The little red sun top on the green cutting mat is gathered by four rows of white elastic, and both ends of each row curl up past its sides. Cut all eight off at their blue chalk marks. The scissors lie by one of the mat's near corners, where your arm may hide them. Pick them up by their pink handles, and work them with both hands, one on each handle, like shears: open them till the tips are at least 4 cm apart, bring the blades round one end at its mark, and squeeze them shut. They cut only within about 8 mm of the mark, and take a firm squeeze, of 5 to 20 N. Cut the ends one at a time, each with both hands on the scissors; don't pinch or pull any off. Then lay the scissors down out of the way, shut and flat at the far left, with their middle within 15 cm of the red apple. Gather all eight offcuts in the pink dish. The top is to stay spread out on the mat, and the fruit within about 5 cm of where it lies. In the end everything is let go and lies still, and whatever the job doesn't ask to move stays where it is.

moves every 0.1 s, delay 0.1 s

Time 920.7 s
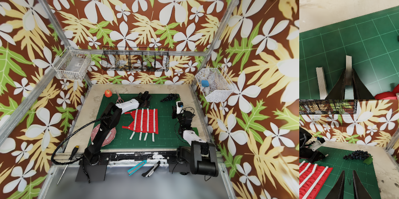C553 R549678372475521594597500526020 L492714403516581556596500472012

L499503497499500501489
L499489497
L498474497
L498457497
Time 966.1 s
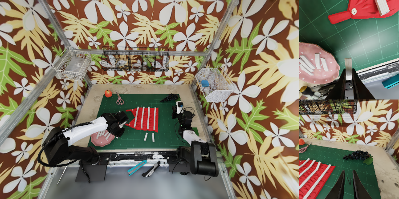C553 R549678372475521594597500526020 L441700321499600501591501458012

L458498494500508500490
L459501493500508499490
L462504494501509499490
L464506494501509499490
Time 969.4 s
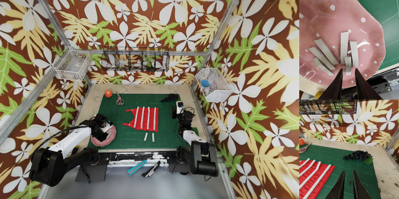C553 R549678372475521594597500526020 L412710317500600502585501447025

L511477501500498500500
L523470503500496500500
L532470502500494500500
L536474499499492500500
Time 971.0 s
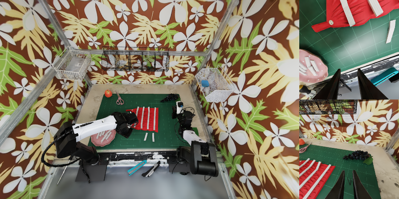C553 R549678372475521594597500526020 L459697319499600500590501457036

L546505505502492499500
L546507504502492499500
L546508504502493499500
L544512504502493499500
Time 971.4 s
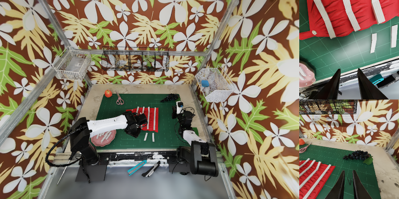C553 R549678372475521594597500526020 L475700320499600500593500462036

L543515504502493499500
L538517503501493500500
L529513502501494500500
L521514501501495500500
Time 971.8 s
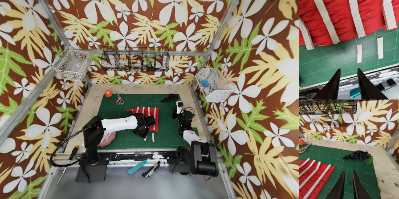C553 R549678372475521594597500526020 L487706321499600500594500466036

L515514501502496500500
L513515501502497500500
L513515501502497500500
L512512501502497499500
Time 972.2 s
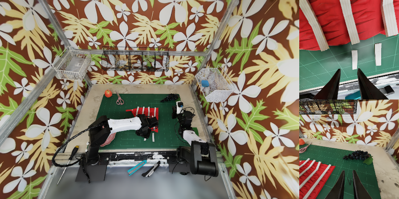C553 R549678372475521594597500526020 L490710321499600499595501469036

L511510501502498499500
L510509501
L509509501
L508510500501498501500
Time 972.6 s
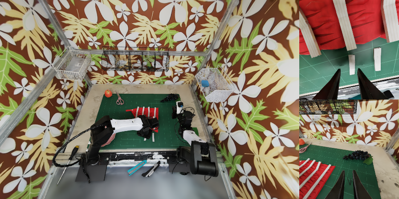C553 R549678372475521594597500526020 L492713322500600500595500470036

L508509500
L507506500
L506503500
L505501499
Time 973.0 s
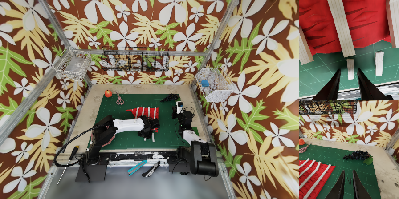C553 R549678372475521594597500526020 L493715322500600499596500471036

L505501499
L505501499
L503501500
hold
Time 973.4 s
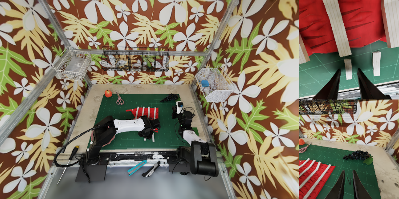C553 R549678372475521594597500526020 L494715321500600500596500471036

hold
hold
hold
hold
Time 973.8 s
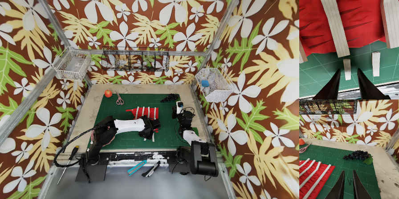C553 R549678372475521594597500526020 L494715322500600500596500472036

hold
hold
hold
hold
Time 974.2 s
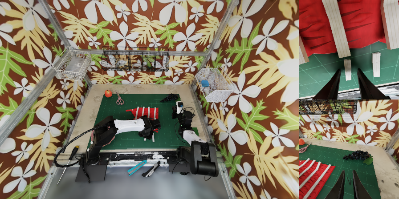C553 R549678372475521594597500526020 L494715322500600501596500472036

L500500500500500500464
L500500499500500500464
L500500499500500500486
L500500499500500500490
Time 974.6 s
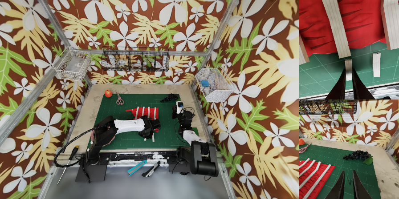C553 R549678372475521594597500526020 L494715322500600501596501472012

L500500499500500500490
L500500499500500500490
L500489500
L499478500
L484465502
L467456504
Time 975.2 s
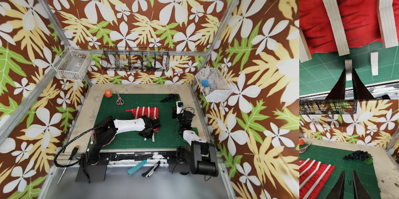C553 R549678372475521594597500526020 L494713322499600501596501472012

L454458505500501499490
L447465506
L447477505
L449487503500504501490
